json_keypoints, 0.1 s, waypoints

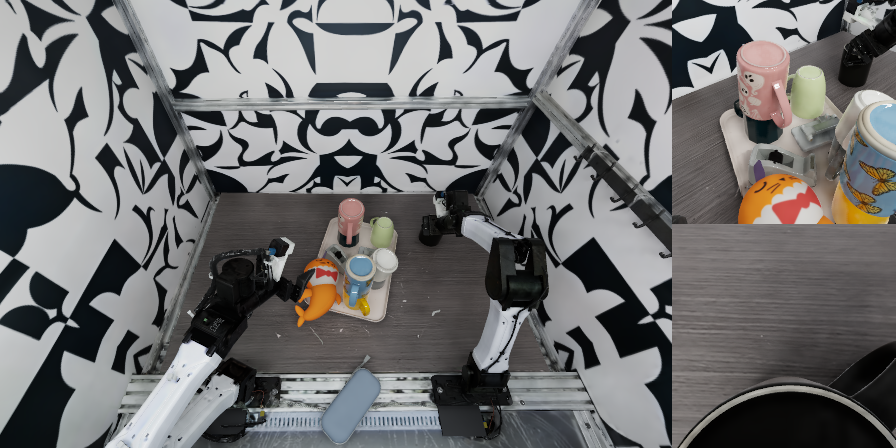R 513 -307 75, 58 4 -82, 8 -100 1, 81. L 246 154 267, 75 -59 -31, -63 -78 -1, 93. Camera -126 63 885, 63 -1 -78, -1 -100 1
{"right": {"points": [444.0, -311.9, 173.0, 508.9, -256.9, 74.6, 517.3, -357.1, 75.5]}, "left": {"points": [156.2, 224.7, 304.1, 210.2, 109.5, 266.5, 281.0, 197.9, 268.2]}}

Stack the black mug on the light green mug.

{"right": {"points": [445.5, -311.4, 177.5, 511.4, -277.4, 78.6, 516.3, -336.7, 79.4]}, "left": {"points": [155.6, 223.9, 304.4, 210.4, 109.0, 266.5, 280.9, 198.3, 268.6]}}
